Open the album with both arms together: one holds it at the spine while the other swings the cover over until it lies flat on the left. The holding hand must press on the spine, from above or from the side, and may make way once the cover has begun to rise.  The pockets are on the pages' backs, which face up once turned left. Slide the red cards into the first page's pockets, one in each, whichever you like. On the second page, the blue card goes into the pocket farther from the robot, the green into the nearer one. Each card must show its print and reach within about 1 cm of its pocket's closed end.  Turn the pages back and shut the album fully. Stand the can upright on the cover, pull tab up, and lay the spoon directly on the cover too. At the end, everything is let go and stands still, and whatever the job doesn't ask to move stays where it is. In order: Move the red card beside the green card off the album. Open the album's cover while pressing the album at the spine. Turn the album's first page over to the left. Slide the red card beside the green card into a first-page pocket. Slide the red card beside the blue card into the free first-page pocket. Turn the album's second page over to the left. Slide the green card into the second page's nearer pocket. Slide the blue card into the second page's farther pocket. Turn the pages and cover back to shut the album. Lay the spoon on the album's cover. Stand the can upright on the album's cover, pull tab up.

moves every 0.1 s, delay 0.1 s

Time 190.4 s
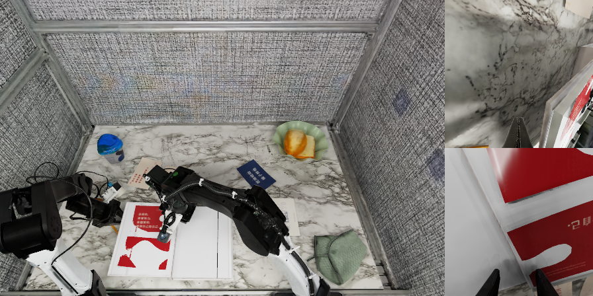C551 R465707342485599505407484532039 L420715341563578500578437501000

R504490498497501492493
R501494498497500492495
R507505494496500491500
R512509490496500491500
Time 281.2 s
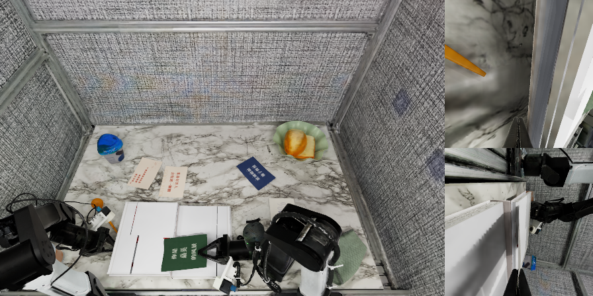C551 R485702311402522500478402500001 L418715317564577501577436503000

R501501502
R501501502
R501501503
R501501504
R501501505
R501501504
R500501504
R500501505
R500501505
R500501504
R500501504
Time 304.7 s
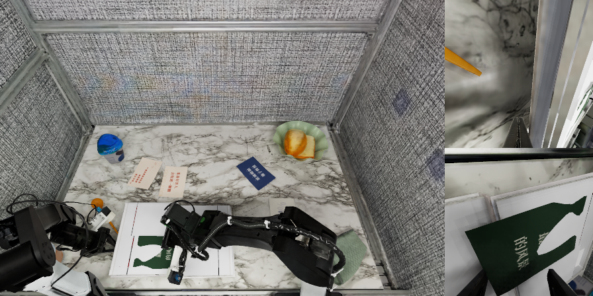C551 R463705317450587507414450511064 L418715317564577502577436504000

R494505498498501490500
R499508497498501488500
R503511497498501487500
R500511497498501486500
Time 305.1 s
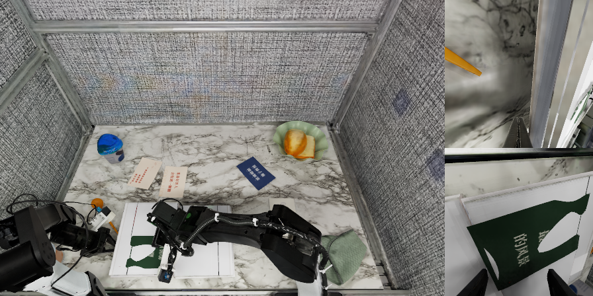C551 R459704317457590506411456512064 L418715317564577502577436504000

R500511496498500486500
R501511496498500486500
R504511496498500487500
R507511496498501489500
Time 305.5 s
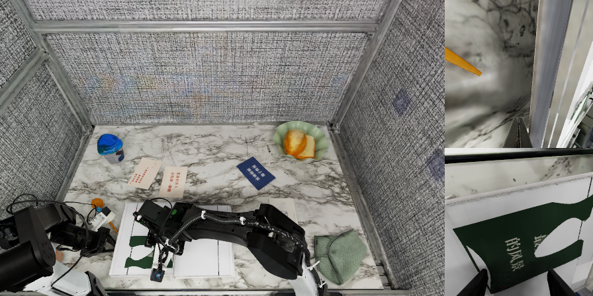C551 R455705317465594505407465512064 L418715317564577502577436504000

R509510496498501492500
R509509496499500494500
R507509497499500495500
R506508497499500496500
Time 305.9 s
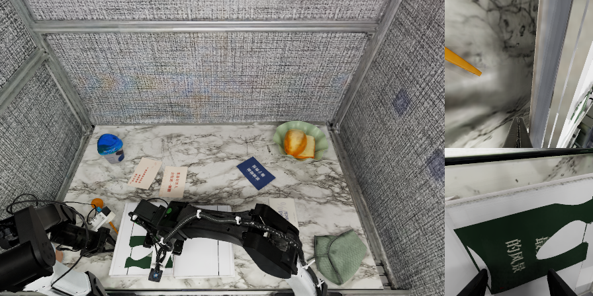C551 R456705317469595504406469513064 L418715317564577502577436504000

R505508498499500497500
R504507498
R504507498
R504507498
R504507498
R504507498
R504507498
R503507498
R503506498
R503506498
R503506498
R503506498
R502503496
R501499494
R503496494
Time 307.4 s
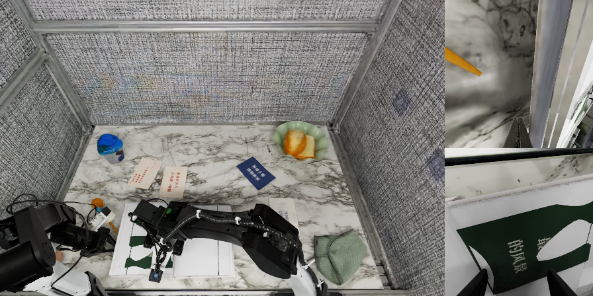C551 R456705317470595505406470513064 L418715317564577502577436504000

R505493494
R510491495498500496490
R516489495498500495490
R521490494498500493481
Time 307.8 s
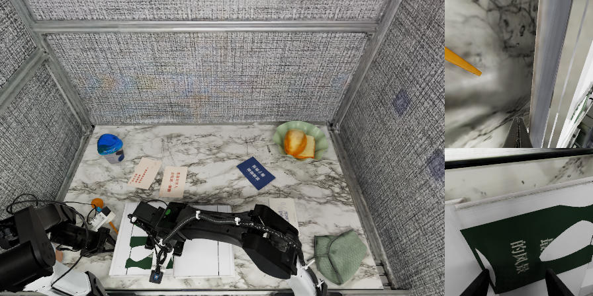C551 R458706316473596504405473513057 L418715317564577502577436504000

R521489495499500494487
R521489496500499495493
R515486498501499498500
R510482500502499500500
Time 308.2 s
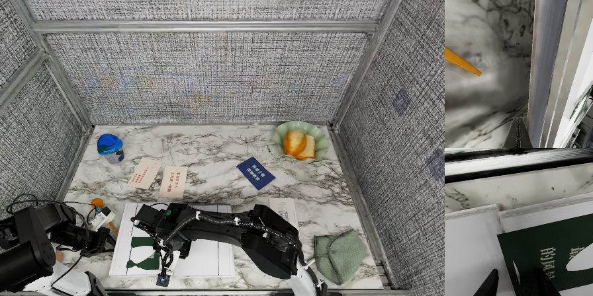C551 R464708314483599501402483514042 L418715317564577502577436504000

R512483499501499499500
R511483499
R509483501501499497491
R510484502501499494491
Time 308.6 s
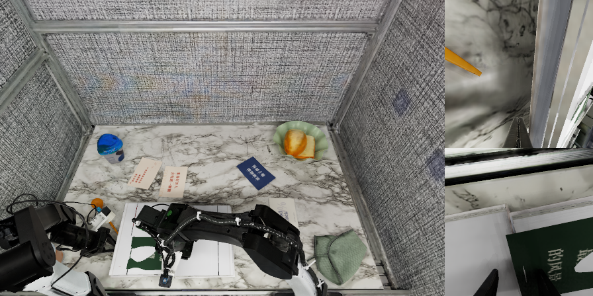C551 R466708313486599501402486514040 L418715317564577502577436504000

R510486502500499493493
R503488504501499495500
R500488504
R500488504
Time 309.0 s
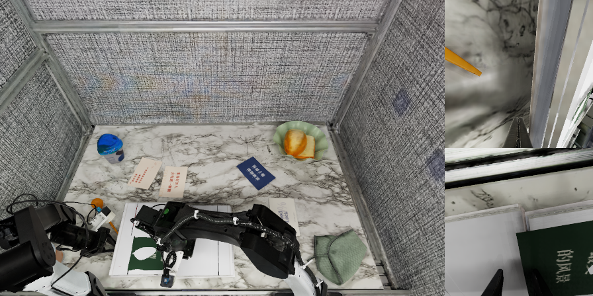C551 R469708313494600500401494515031 L418715317564577502577436504000

R499488503
R498488503
R498488503
R497488504
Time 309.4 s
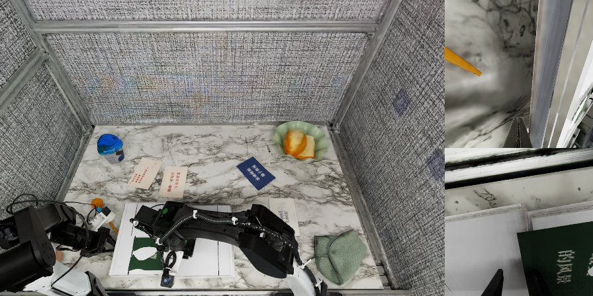C551 R470708313496600500401496515031 L418715317564577502577436504000

R496489504501499503500
R494489504501499503500
R493491504501499504500
R494493503501499503500
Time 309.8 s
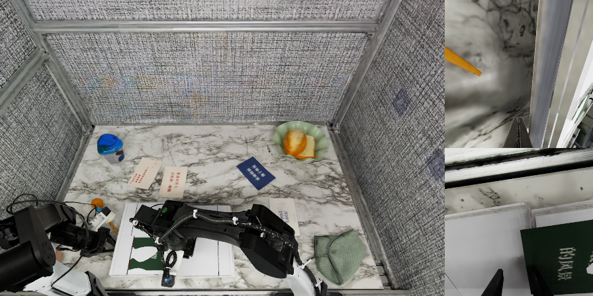C551 R470707313497600500401497514031 L418715317564577502577436504000

R497496501
R497496501
R497497501
R497497501
R498497501
R498497501
R498497500
R498498500
R498498500
R498498501
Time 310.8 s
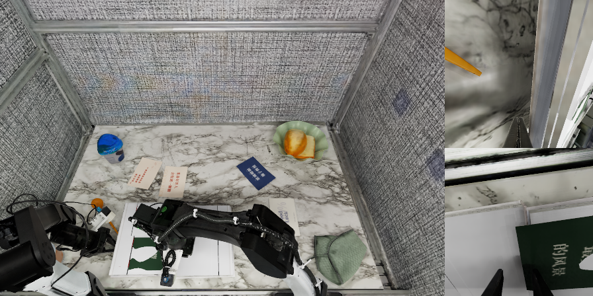C551 R469706313496600501401496513031 L418715317564577502577436504000

R499498500
R499498500
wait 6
R500501500
R499504500
R499506500
R499509499
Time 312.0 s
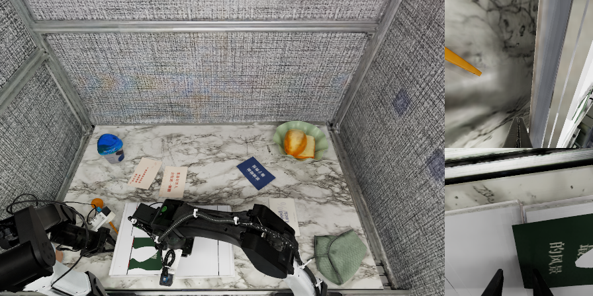C551 R469706314494600501401494513031 L418715317564577502577436504000

R500510499
R501512499
R502514499
R503515498
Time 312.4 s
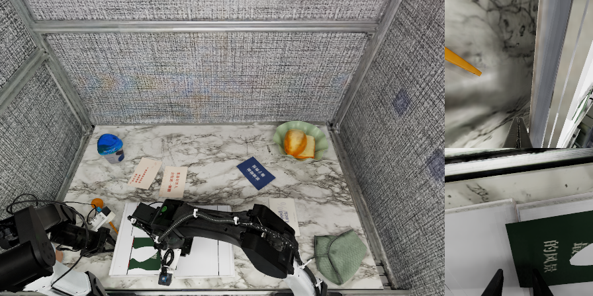C551 R467705314492600502401492513031 L418715317564577502577436504000

R504515498499501497500
R506515498499501497500
R507515497498501496500
R507515497498501496500
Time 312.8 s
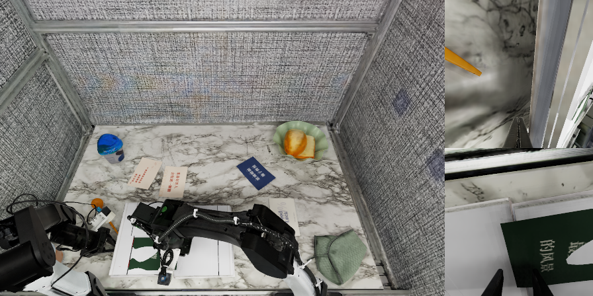C551 R467706314491600502401491513031 L418715317564577502577436504000

R506513497498501496500
R506513497498501496500
R504511498499500497500
R503509498
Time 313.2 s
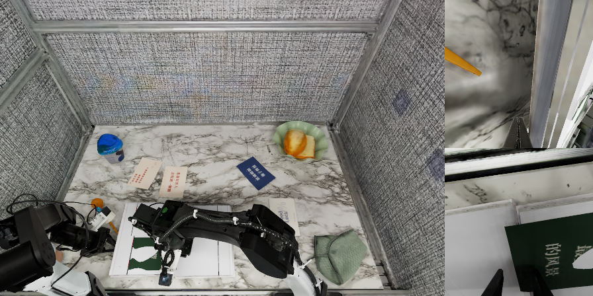C551 R468707314492600502401492513031 L418715317564577502577436504000

R502508499
R501506499
R500504500
R500504500
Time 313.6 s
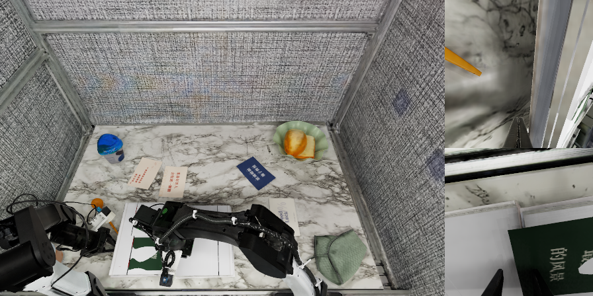C551 R468708314493600501401493513031 L418715317564577502577436504000

R500504500
R500504500
R500503500
R500503500
R500503499
R500503500
R501503500
R501503500
R499503499
R497503499
R495503499
R493502499
R493502499
R493502499
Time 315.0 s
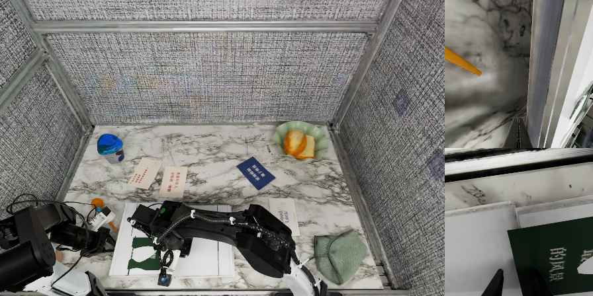C551 R467708314494600501401494513031 L418715317564577502577436504000

R493502498
R493502498
R494502498
R495502498
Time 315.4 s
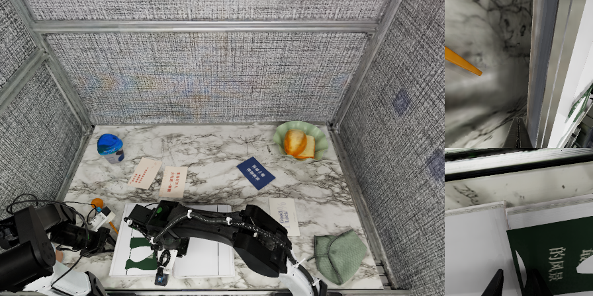C551 R465708314494600501401493513031 L418715317564577502577436504000

R496501498
R497501498
R498501498
R499501498
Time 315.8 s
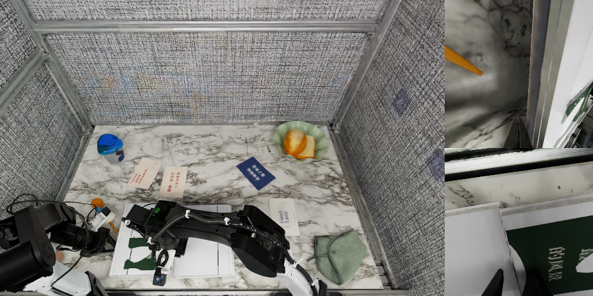C551 R464708314494600501401494513031 L418715317564577502577436504000

R499501498
R499501498
R499501498
R499501498
R499501498
R499501498
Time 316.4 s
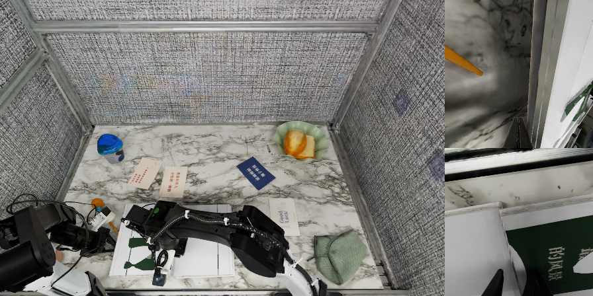C551 R463708314494600502401494513031 L418715317564577502577436504000

R499501498
R500501498
R500501498
R500501498
R500501498
R500498498
R500495498
R500491498
R500488498
R501485498
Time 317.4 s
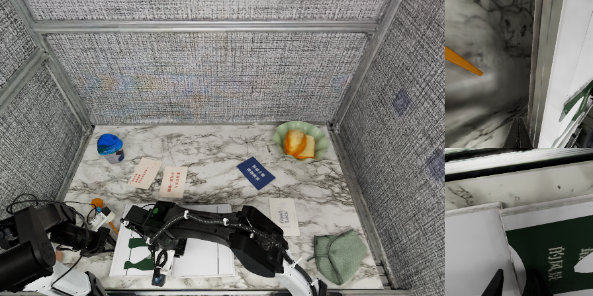C551 R463708314495600502401495514031 L418715317564577502577436504000

R501482498
R503483499
R505484500 L498502500
R508484501 L498502500
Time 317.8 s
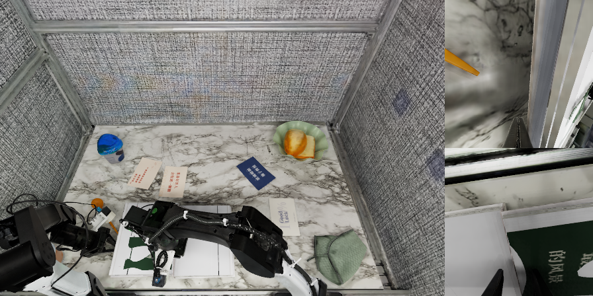C551 R464708313497600501401497513031 L419715317565576502576435504000

R508484501 L499501500
R511486501 L499501500
R513487501 L499501500
R515489501 L499501500
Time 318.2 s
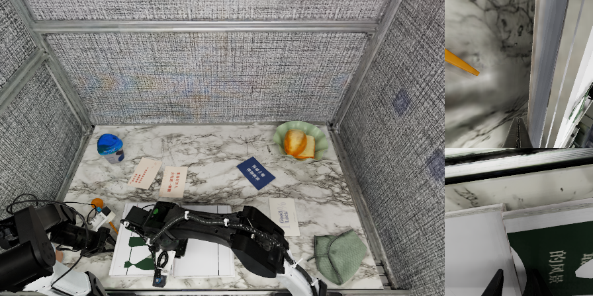C551 R464708313495600502401495513031 L419715317565576502576435504000

R513489501
R512488501
R511488500
R511488500
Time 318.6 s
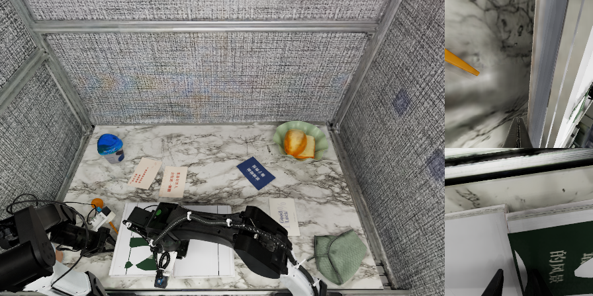C551 R465708313494600502401494513031 L419715317565576502576435504000

R511488500
R511488500
R509488500
R506489502
R501489502
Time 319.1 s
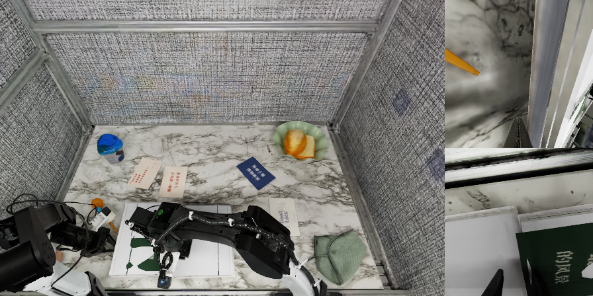C551 R468708312496600500401496513031 L419715317565576502576435504000

R497489502501500503500
R495491502501500503500
R495494502
R495497502
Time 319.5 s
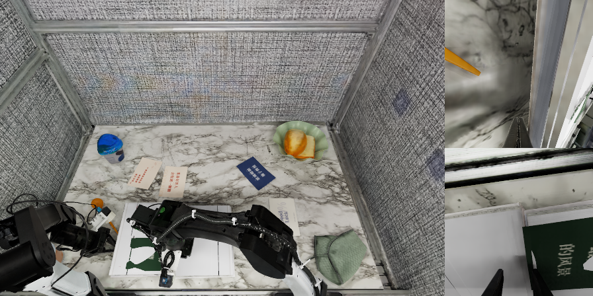C551 R469706313496600500401496513031 L418715317564577502577436504000

R495497502
R495497502
R496498501
hold
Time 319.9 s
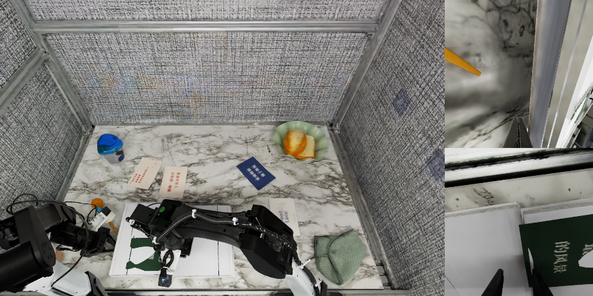C551 R468705313495600501401495512031 L418715317564577502577436504000

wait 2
R501505500
R502508500
R502508500
R502510500
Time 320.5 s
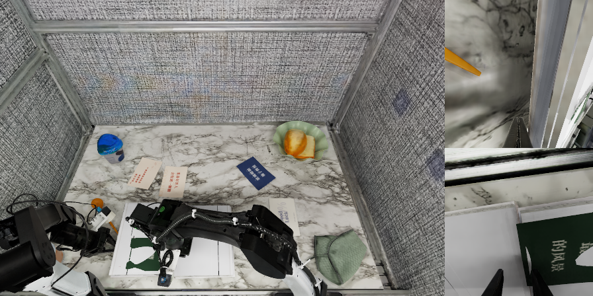C551 R468705313495600501401494512031 L418715317564577502577436504000

R502510500
R502512500
R502513500
R501512500
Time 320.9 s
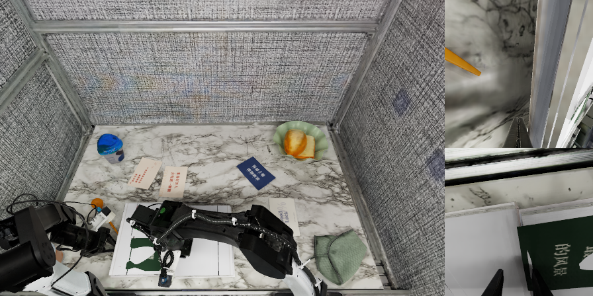C551 R468706313494600501401494512031 L418715317564577502577436504000

R500512500
R501512500
R503512499
R504512499
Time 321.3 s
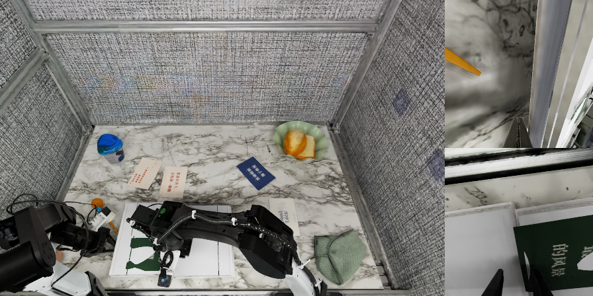C551 R467707313493600502401493512031 L418715317564577502577436504000

R504512499
R503511499
R503511499
R503509499
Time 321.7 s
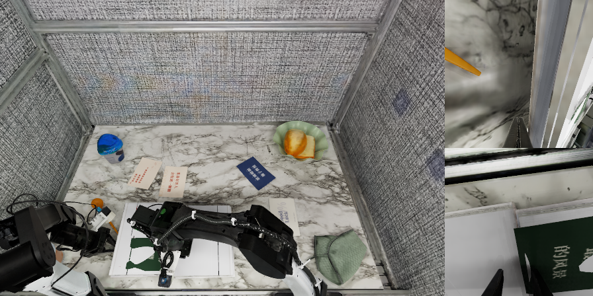C551 R467707313493600502401493512031 L418715317564577502577436504000

R502508499
R502506500
R502506500
R502506500
R501506500
R501506500
R501505500
R501505500
R501505500
R501505500
R502505500
R502505500
R502505500
R500505500
R498504500
R496504499
R495504499
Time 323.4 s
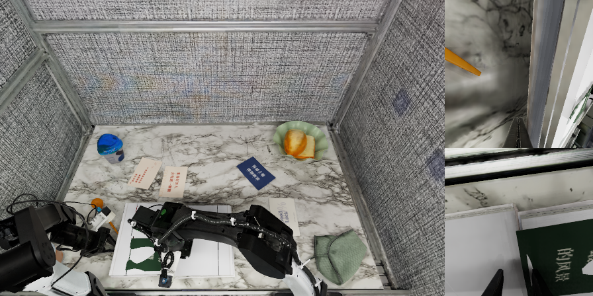C551 R467708313493600501401493513031 L418715317564577502577436504000

R493504499
R492504500
R491504500
R491504500
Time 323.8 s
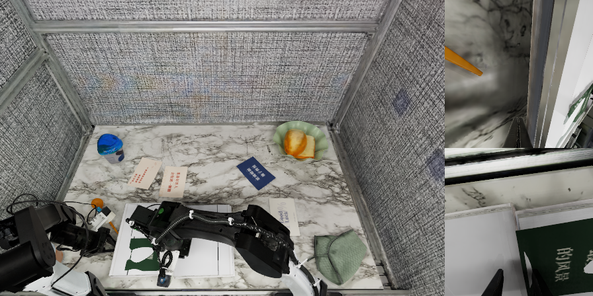C551 R466708313494600501401494513031 L418715317564577502577436504000

R492504500
R493504499
R494504499
R495504498
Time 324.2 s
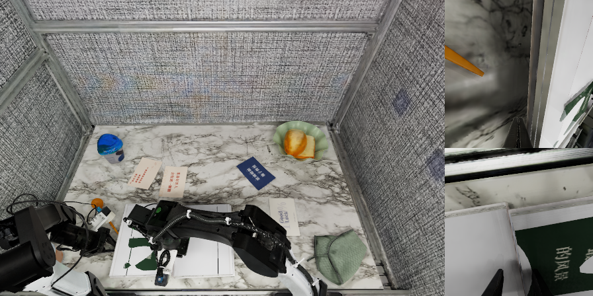C551 R465708314495600500401495513031 L418715317563577502577437503000

R496504498
R496504498
R496504498
R496504498
R496504498
R496504498
R496504498
R496504498
R496504498
R496504498
R496504498
R495504498
R493503498
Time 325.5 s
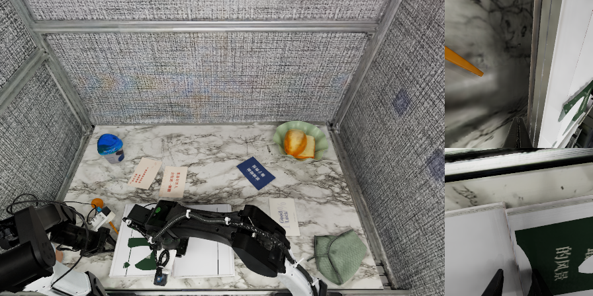C551 R464708314494600500401494513031 L418715317563577502577437503000

R493503498
R493503497
R495503497
R495504497
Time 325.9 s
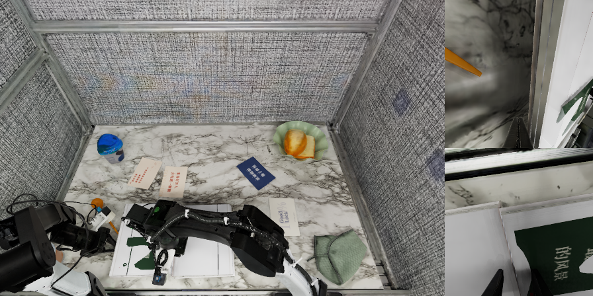C551 R463708314494600501401494513031 L418715317564577502577436504000

R496504497
R495504497
R495504497
R495504497
R495504497
R495504497
R495504497
R495504497
R495504497
R495504497
R495504497
R496500497
R496497497
R497493497
R498489497
R499486497
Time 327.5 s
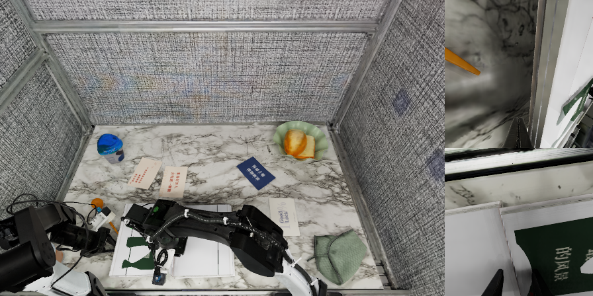C551 R464708314495600500401495513031 L419715317565576502576435504000

R500483497 L498502501
R502484497 L496503502
R505484497 L496503502
R507484497 L496503502
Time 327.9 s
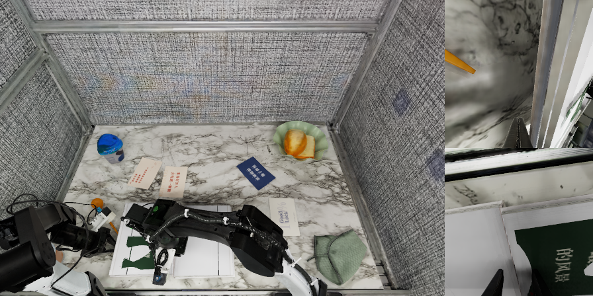C551 R464708314496600500401496513031 L419714317566576501575434505000

R510486497 L496503502
R511488497 L496503502
R511488496 L496503502
R509488496 L497503501
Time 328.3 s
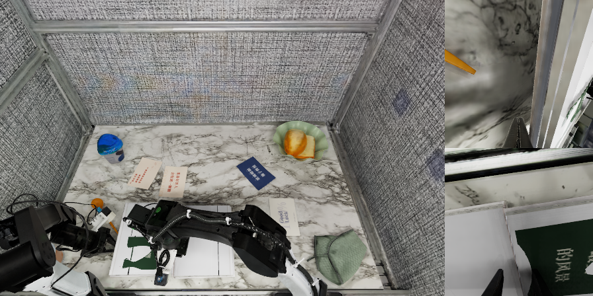C551 R465708314494600501401494513031 L419714317565576502576435504000

R508488496 L497502501
R509488496 L498502500
R509488496
R507488496
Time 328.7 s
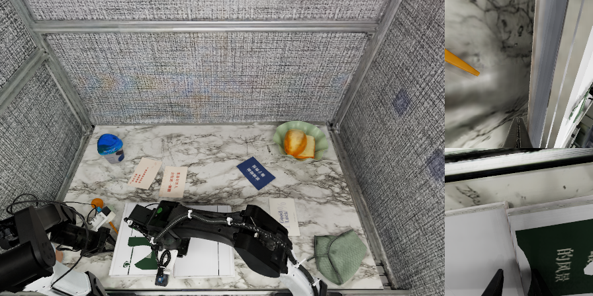C551 R466708314494600501401494513031 L419715317564576502576436504000

R504488497
R500489499
R497489501501500504500
R494490502502500504500
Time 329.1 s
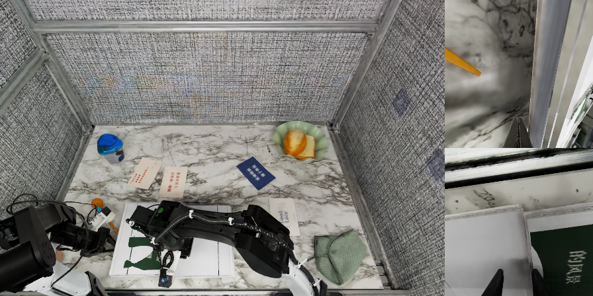C551 R469707313498600500401498513031 L418715317564577502577436504000

R494494502501500504500
R495499502
R495500502
R495500501
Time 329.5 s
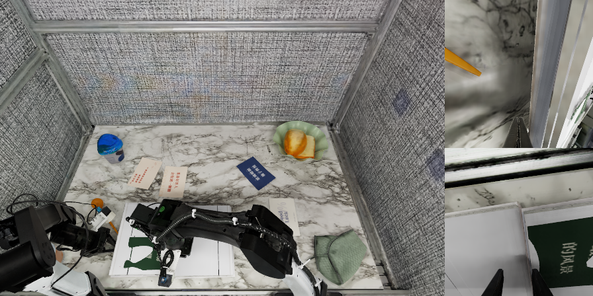C551 R468705313496600501401496513031 L418715317564577502577436503000

R496500501
R497501501
R498500500
hold
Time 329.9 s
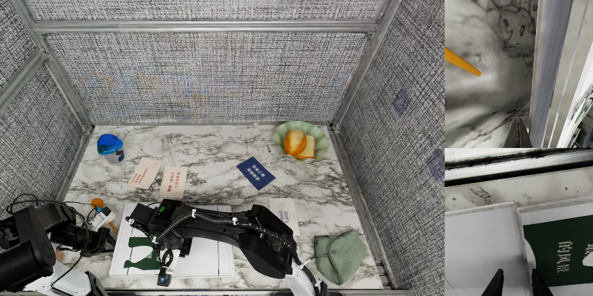C551 R467705313494600501401494513031 L418715317564577502577436504000

hold
hold
R503503500501500503505
R506505500501500507505
R508506499502500511508
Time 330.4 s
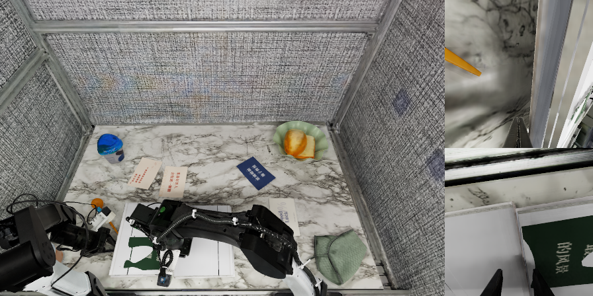C551 R468706313493600501401493513034 L418715317564577502577436504000

R503503502502500514505
R496500505502500513500
R491501506502500509500
R491504505502500506500
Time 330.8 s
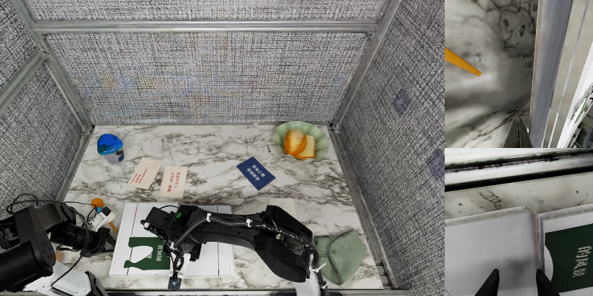C551 R472708312484599502402484513040 L418715317564577502577436504000

R494507502501500503500
R498509501
R498508501
R498510501
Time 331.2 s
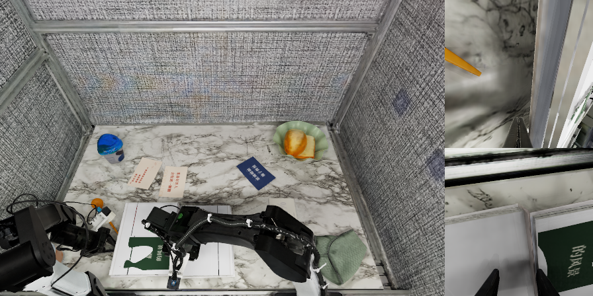C551 R470708313481598503403481512040 L418715317564577502577436504000

R499509500
R500509500
R501509500
R502509500
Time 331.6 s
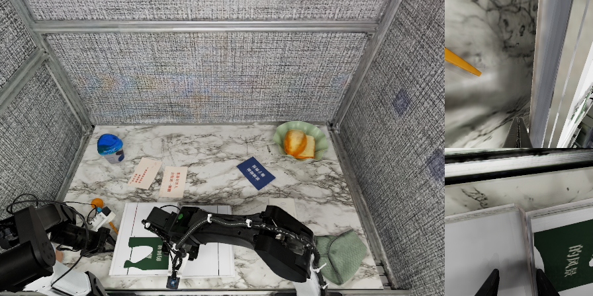C551 R469709313480598503403479512040 L418715317564577502577436504000

R502509499
R503509499
R502508499
R502507499
R502507499
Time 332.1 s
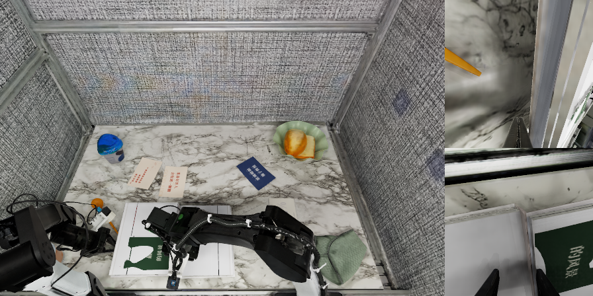C551 R469709313479598503403479512040 L418715317564577502577436504000

R502507499
R502507500
R502506499
R502506499
R503506500
R503506500
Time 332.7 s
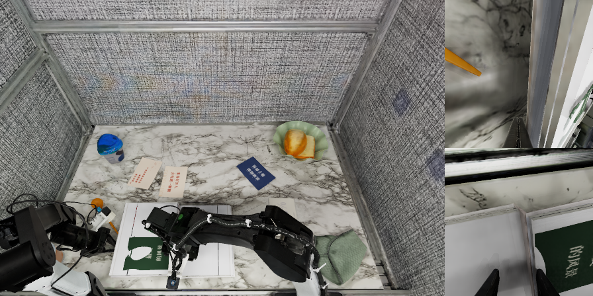C551 R469709313479598503403479512040 L418715317564577502577436504000

R503506499
R503506499
R503506500
R501506500
R499506499
R497506499
R496506500
R496505500
R496505500
R496505500
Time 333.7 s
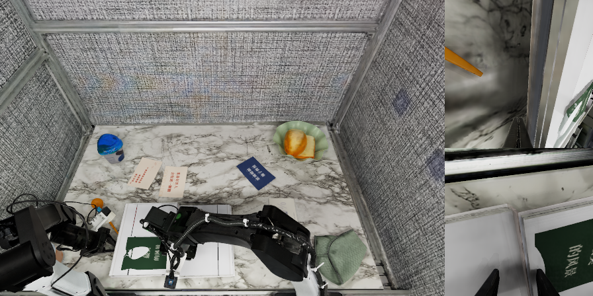C551 R467709313478598503403478512040 L418715317564577502577436503000

R496505500
R496505499500501497500
R497504498500501497500
R498504498500502497500 L502498500
